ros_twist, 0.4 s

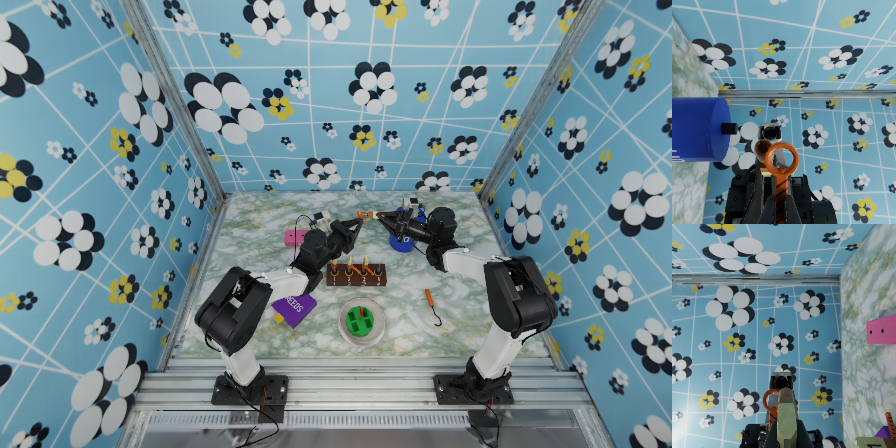R 434 -69 234, 47 88 0, -1 0 -100, 8. L 404 -2 244, 71 -70 5, -3 4 100, 6. Camera -116 65 884, 62 0 -78, 0 -100 -1

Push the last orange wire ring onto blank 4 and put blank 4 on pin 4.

right_twist: {linear: {x: 0.008, y: -0.011, z: 0.000}, angular: {x: 0.00, y: 0.00, z: 0.00}}
right_gripper: {position: 0.000}
left_twist: {linear: {x: 0.001, y: 0.005, z: 0.006}, angular: {x: -0.01, y: -0.01, z: 0.01}}
left_gripper: {position: 0.000}
